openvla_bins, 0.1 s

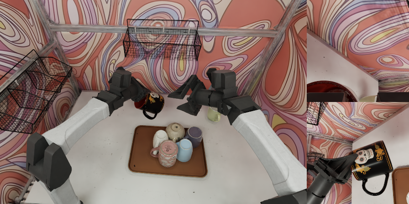R 85 1 633, -65 -16 75, 54 60 59, 74. L -21 -44 761, 44 -30 85, 60 -60 -52, 6. Camera 790, -1 -69 -72

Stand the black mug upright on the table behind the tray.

125 130 132 127 132 119 255 121 128 136 129 120 134 0
